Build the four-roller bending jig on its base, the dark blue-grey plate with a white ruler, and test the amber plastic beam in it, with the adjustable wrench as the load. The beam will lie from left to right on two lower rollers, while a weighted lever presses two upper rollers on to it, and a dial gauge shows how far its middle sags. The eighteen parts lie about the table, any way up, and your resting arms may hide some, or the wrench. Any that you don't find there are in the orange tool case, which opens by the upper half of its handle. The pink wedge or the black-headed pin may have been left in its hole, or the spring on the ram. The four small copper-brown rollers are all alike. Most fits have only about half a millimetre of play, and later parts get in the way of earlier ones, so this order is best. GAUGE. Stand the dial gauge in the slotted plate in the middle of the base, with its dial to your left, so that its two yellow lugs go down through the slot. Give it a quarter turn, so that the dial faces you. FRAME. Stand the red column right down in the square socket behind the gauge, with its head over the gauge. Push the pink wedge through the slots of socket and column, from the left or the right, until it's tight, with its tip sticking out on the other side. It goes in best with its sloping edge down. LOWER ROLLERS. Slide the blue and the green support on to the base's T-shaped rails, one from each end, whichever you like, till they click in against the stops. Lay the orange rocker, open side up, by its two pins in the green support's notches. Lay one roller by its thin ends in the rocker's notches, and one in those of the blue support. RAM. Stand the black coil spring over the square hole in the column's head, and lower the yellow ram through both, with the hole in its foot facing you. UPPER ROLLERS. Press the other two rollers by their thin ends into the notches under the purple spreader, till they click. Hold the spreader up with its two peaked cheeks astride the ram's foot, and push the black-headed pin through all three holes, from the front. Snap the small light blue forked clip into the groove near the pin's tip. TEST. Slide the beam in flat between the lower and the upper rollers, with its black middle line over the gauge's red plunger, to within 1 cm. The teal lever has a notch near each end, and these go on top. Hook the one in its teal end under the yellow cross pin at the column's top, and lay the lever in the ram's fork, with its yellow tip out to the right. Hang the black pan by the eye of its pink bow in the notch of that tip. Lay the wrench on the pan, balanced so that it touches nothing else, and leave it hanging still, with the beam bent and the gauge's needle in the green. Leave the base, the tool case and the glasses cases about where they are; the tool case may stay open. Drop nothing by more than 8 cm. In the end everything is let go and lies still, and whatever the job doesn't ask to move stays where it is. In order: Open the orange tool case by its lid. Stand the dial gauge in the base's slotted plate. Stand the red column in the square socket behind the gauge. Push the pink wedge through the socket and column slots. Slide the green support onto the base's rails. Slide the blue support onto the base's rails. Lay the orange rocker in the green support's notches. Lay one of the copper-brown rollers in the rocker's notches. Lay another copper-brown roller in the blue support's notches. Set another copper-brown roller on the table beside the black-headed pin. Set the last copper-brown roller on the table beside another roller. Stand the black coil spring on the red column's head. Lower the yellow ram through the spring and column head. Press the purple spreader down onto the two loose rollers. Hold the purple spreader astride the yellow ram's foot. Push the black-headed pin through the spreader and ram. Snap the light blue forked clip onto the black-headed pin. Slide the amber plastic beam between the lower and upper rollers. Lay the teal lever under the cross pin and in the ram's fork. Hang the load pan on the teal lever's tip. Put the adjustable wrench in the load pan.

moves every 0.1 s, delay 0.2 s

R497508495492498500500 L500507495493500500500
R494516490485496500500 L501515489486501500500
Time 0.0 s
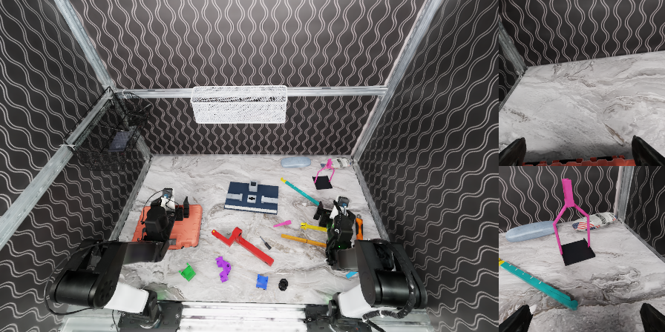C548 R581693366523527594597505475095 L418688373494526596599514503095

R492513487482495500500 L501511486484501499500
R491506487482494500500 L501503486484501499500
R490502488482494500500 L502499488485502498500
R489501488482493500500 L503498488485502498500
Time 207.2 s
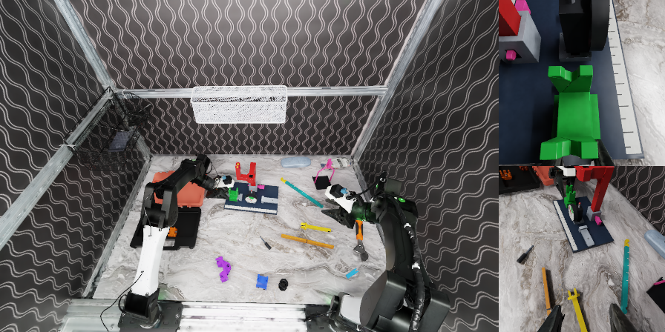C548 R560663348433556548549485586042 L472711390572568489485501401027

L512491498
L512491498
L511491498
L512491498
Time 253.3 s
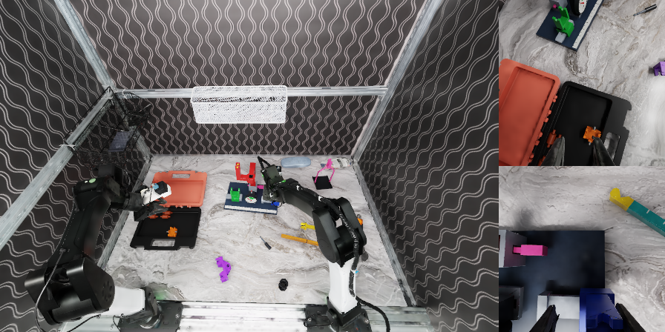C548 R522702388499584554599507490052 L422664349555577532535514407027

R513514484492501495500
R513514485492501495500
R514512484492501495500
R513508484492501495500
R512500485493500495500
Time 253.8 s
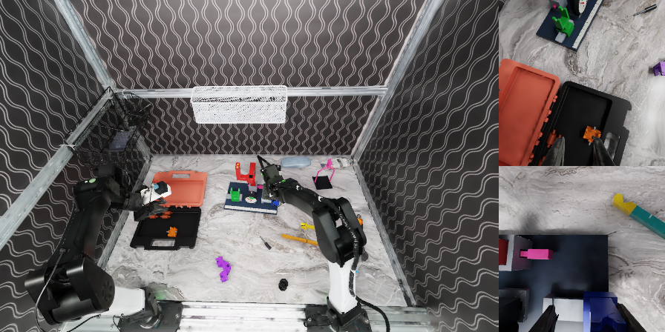C548 R523703387500585552599506490052 L422664349555577532535514407027

R510490488495500496500
R510478493497499497500
R508465498500497499500
R513459503503490501500
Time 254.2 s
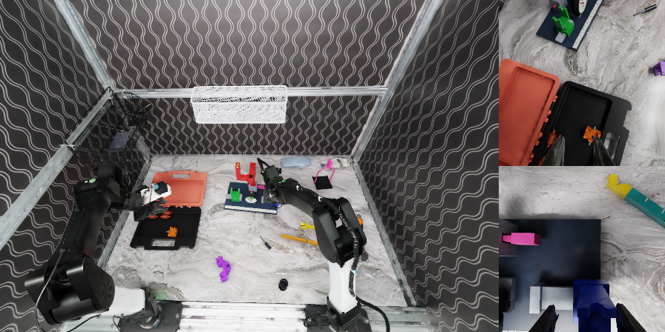C548 R524705383503588547599502490052 L422664349555577532535514407027

R518459504505484502500
R522471503505481501495
R521485499504481500495
R516496496503480500500
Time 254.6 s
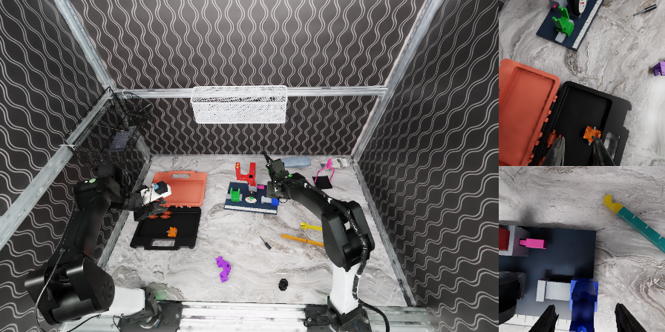C548 R530693386495586551600505501049 L422664349555577532535514407027

R514498496503480500500
R516495497505477501500
R521492498506474502500
R521493498507471503492
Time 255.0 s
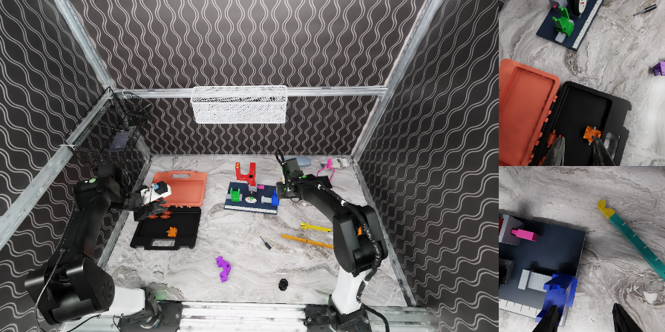C548 R535695385488586550599505515048 L422664349555577532535514407027

R518495498508469503492
R512499496508467503492
R507500494507466503500
R503501494507466503494
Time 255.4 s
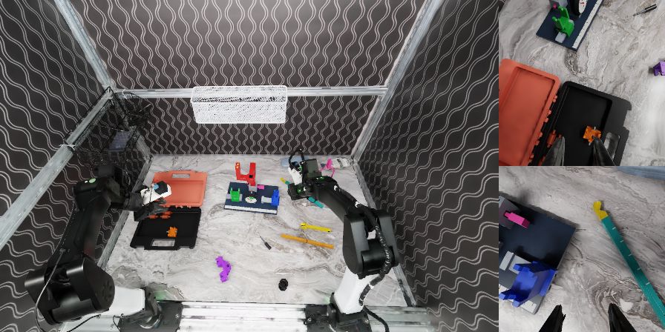C548 R545695385472583549591507541038 L422664349555577532535514407027

R501504494507466504500
R498510493505466504494
R496515492504467504500
R493516492503467504500
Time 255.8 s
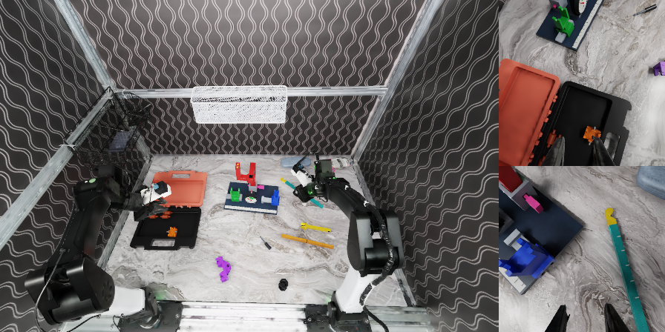C548 R547695384459579546578505562032 L422664349555577532535514407027

R490514491504467504500
R487513492504468505500
R485515490503468505500
R480517489502469506500
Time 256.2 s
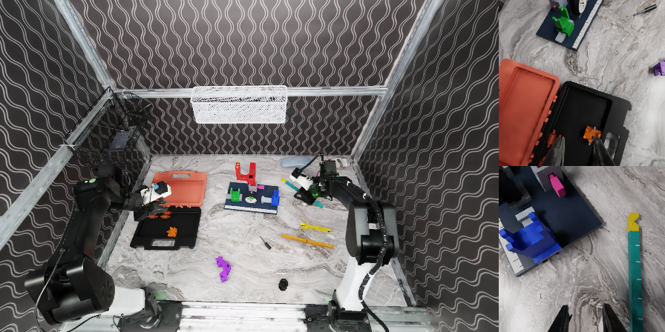C548 R545701384445576534554502584030 L422664349555577532535514407027

R477518488502469506500
R476518488501473506500
R477515488500477505500
R477512488499481505500
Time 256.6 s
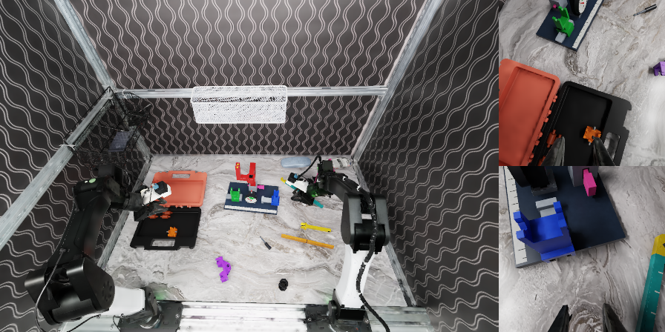C548 R542706385437574524533498594030 L422664349555577532535514407027

R482507488498486505500
R485506489497490505500
R487505490496493504500
R486506491496493504500
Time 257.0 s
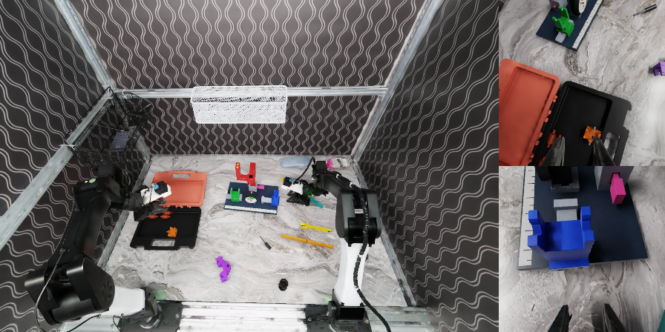C548 R537709385434573516519496598030 L422664349555577532535514407027

R485507491496494504500
R486507491495494504500
R487506491495496504500
R488505492495497504500
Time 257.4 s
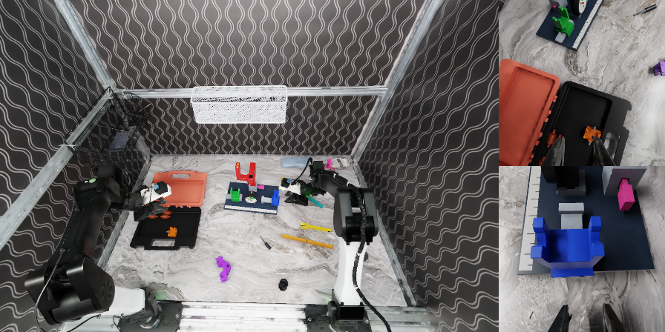C548 R534710385433573514515495599030 L422664349555577532535514407027

R490503492495497504500
R492503492495498504500
R493503493495498504500
R494503492495498504500
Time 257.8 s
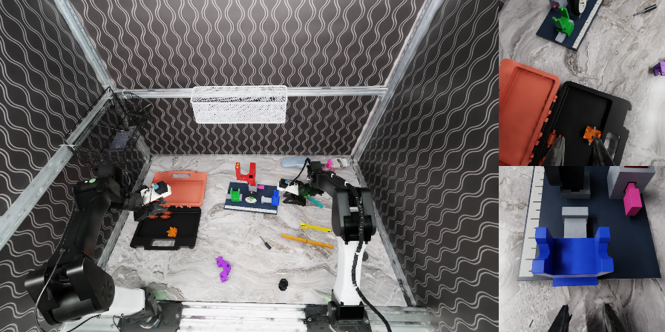C548 R533710385433573513514495599030 L422664349555577532535514407027

R494503492495498504500
R494503492495498504500
R495503492495499503500
R496502493496499502500
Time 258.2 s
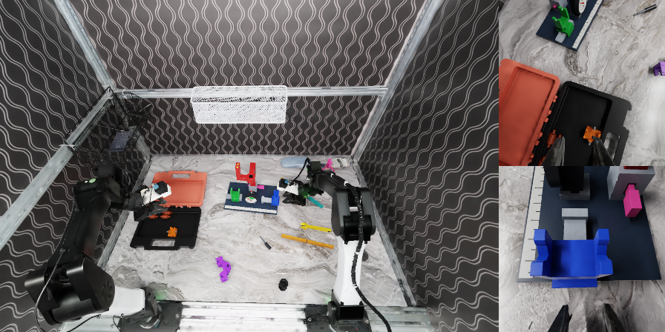C548 R532711385432572512514496599030 L422664349555577532535514407027

R498500496
R499500498
hold
hold
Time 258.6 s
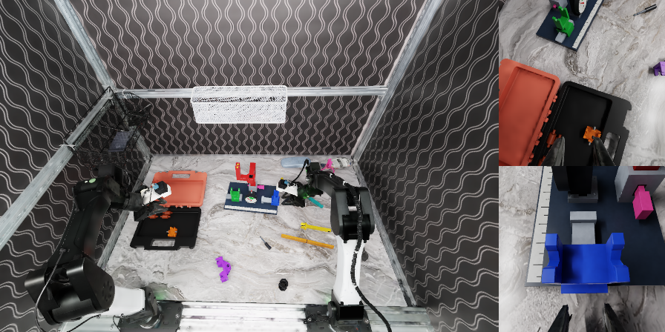C548 R531711383430571509513500599030 L422664349555577532535514407027

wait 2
R500500501
R498500501
R496500501
R495500502
R493500502500500500500
R492499503501500501500
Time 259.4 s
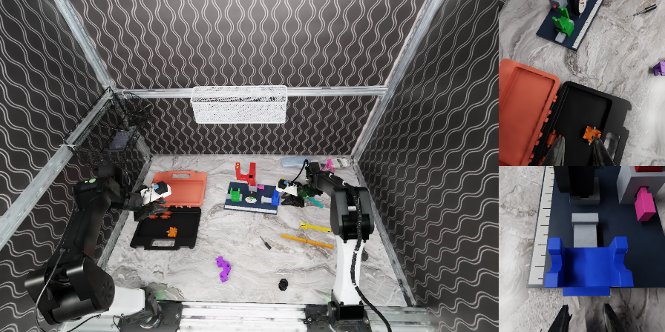C548 R530711383430571508512500599030 L422664349555577532535514407027

R492498503
R491497504501500502500
R492497504
R490496504
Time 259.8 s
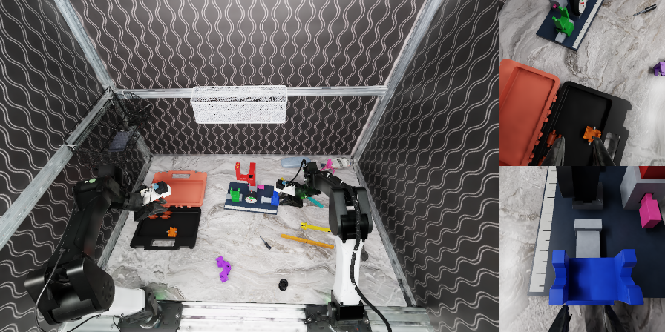C548 R528711383430571507511500599030 L422664349555577532535514407027

R489496503
R487495503501500503500
R487495503502500503500
R486495504502500503500
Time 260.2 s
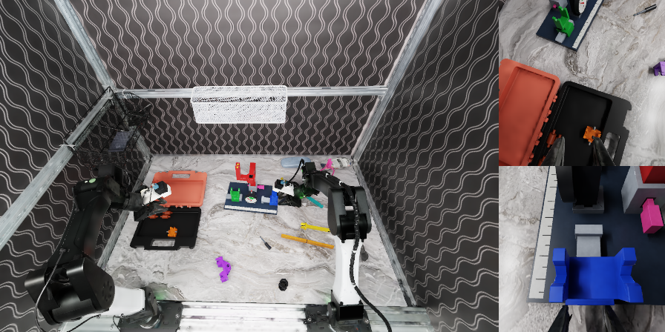C548 R526711383429570507510501599030 L422664349555577532535514407027

R486495504502500503500
R488496504502500503500
R487496504
R485496504
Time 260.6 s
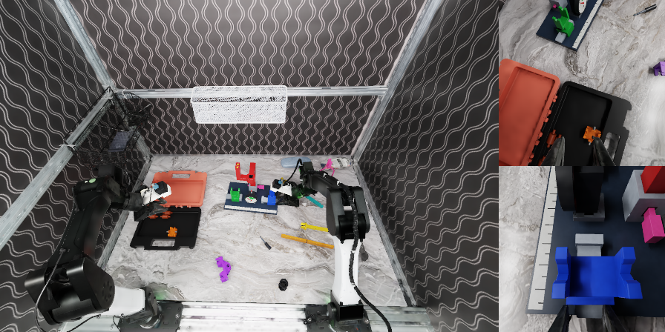C548 R524711383429570507510500599030 L422664349555577532535514407027

R486496503
R485496503
R485496504
R486496503
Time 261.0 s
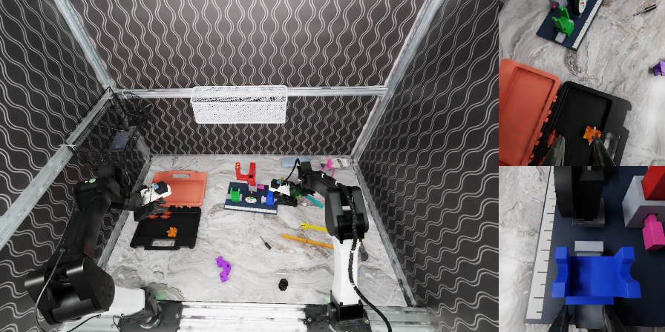C548 R522711383429570507510500599030 L422664349555577532535514407027

R484496503
R484496502
R486496502
R488496502
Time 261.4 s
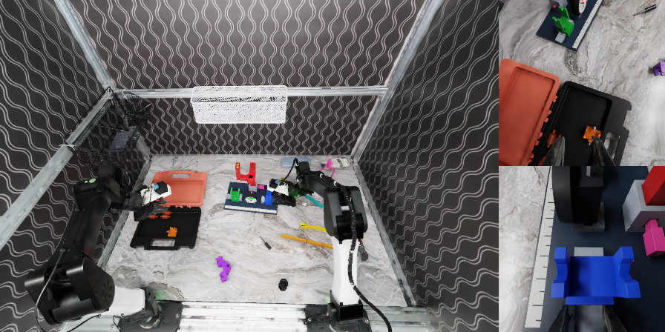C548 R520711383429570507511500599029 L422664349555577532535514407027

R489496502
R489496501
R489496501
R489496501
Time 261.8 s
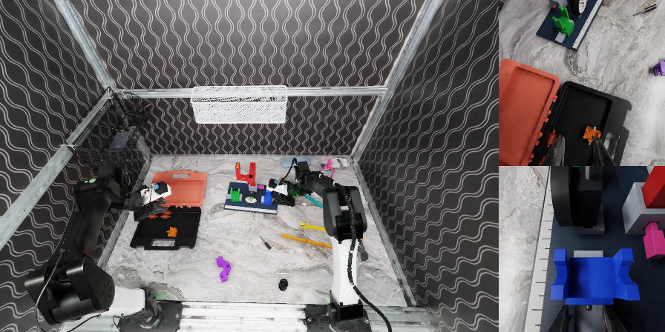C548 R520711384429570507511501599029 L422664349555577532535514407027

R490496501502498502500
R490496501502498502500
R501496502501499500500 L499502502500496500500
R512497501501501498500 L497505504500491500500
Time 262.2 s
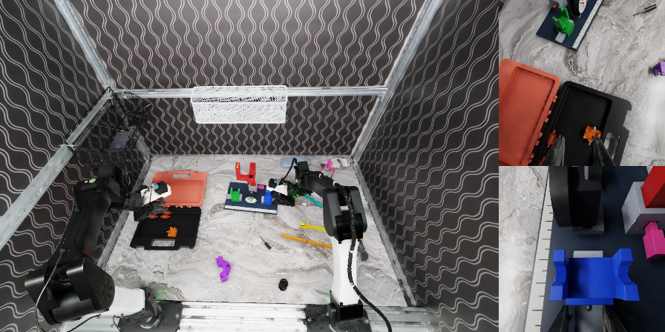C548 R520711384429570507512501599029 L422664349555577532535514407027

R520488497502502497500 L495512503498484500509
R529480494504504497500 L494515503499479500509
R536471487505507497500 L493514503499478501513
R542462479506509497500 L491513505500478501509
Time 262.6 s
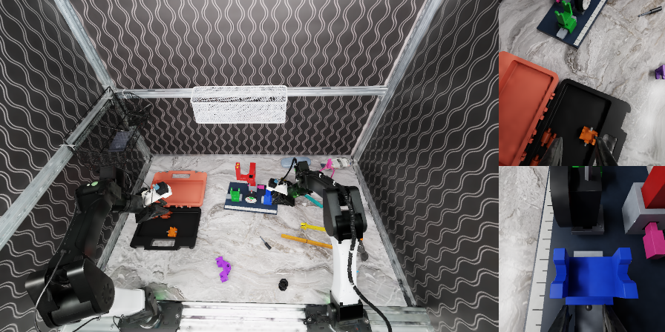C548 R521710383429570508511500599029 L421668348553577535545509411036

R542458479508510496500 L491512507500479502505
R539460479508510496500 L491513506500479502508
R537466478507511496500 L492512505500480502508
R537470476506511495500 L491511505501480502505
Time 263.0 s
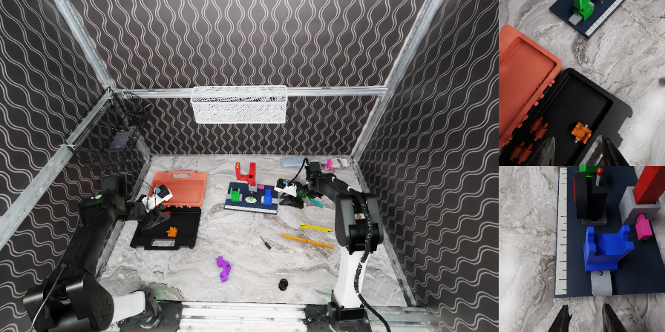C548 R530697375430569517519495598029 L420675347545579542563506423049

R532479482505510495500 L492506506502484502500
R532478483505510495500 L492507506502485502508
R533477479504511495500 L492508507501484502508
R537475474504512495500 L492511505501482502500
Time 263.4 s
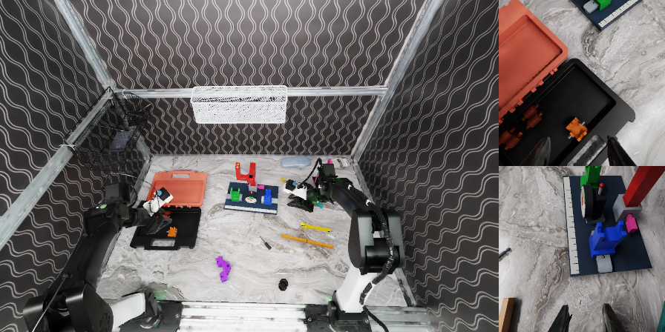C548 R537689369431568525525490596029 L419679346538580546574504433057

R532478479503510495500 L493507505501485502500
R531478478503510495500 L491506505502484502508
R531481474502510496500 L491507506502483502508
R534479469502511496500 L491511505502482502505
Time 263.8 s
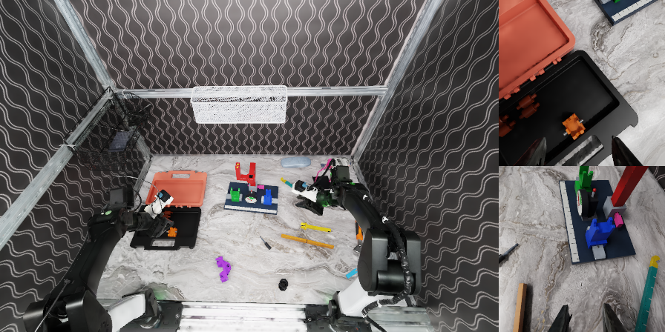C548 R543680363434567534532484593029 L418683346531582548582502443065

R528483475502509496500 L492506506502486502500
R527482476503508496500 L491507507503483502506
R528483474503509496500 L490508507503481502506
R527485474502509496500 L491510504502481502500
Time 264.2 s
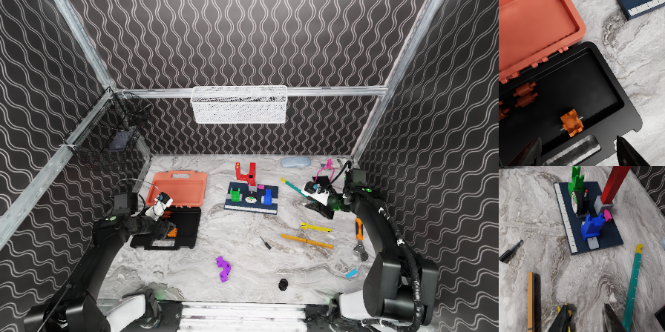C548 R549673358438566541538480590029 L417687345526583550588500453070

R526482475503508496500 L489512505502478502500
R523484478503507497500 L489511506502477502500
R519490483502506497500 L490509506503480502500
R516491487502505498500 L489508507503480502500
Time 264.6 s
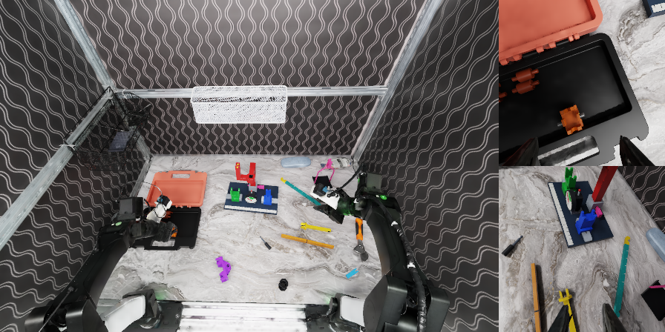C548 R556667352442566548545476586029 L417693343517585550595499469073

R512492490503504498500 L489507507503481503500
R511492492503504498500 L490507507503482503500
R510493493503504497500 L491506506503484503500
R508495494502503498500 L491505506503486502500
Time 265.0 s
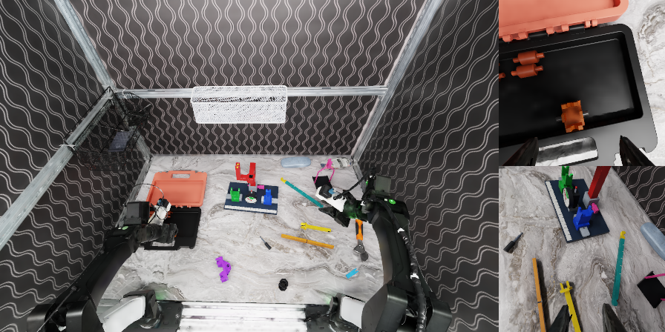C548 R559665350444565551547475584029 L415698342508587549599499485073

R508497495501503498500 L492505506503488502500
R508498495501503498500 L493505506503489502500
R508497496501503498500 L495505505502492502500
R508497496501503498500 L496505504502494503500
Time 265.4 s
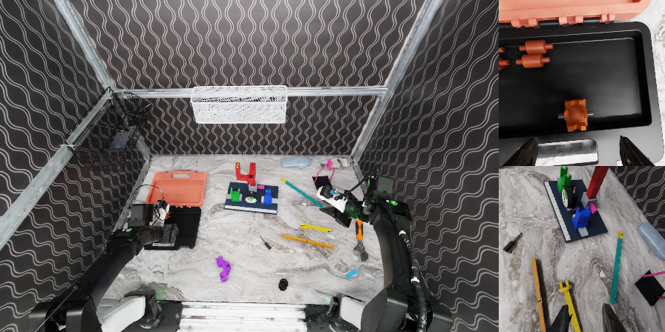C548 R559664349444565551547475584029 L415700342504587549600498494073

R506498496501502498500 L496503505502495503500
R504499497 L496501505503496503500
R503500498 L495499506503497503500
R502502500 L495499506503497503500
